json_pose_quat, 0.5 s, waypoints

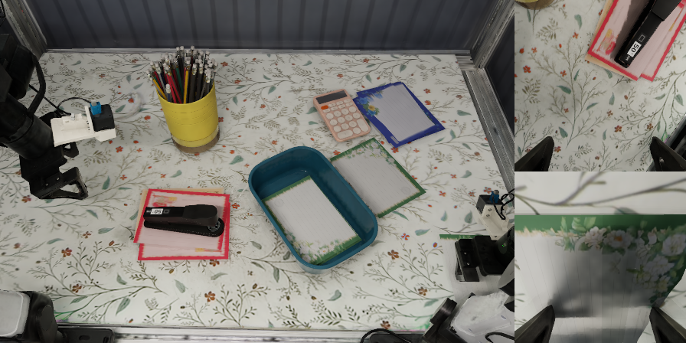R 139 -427 14, 1 0 -100, -1 -100 0, 88. L 251 278 159, 10 -23 -97, -91 -42 0, 88. Camera -129 -41 704, 57 3 -82, 2 -100 -2
{"right": {"position": [0.139, -0.427, 0.014], "rotation": [0.000, 1.000, -0.005, 0.003], "gripper": 0.088}, "left": {"position": [0.251, 0.278, 0.159], "rotation": [0.071, 0.835, -0.536, 0.106], "gripper": 0.088}}

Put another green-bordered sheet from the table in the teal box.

{"right": {"position": [0.166, -0.429, 0.011], "rotation": [-0.003, 1.000, -0.006, 0.024], "gripper": 0.060}, "left": {"gripper": 0.089}}
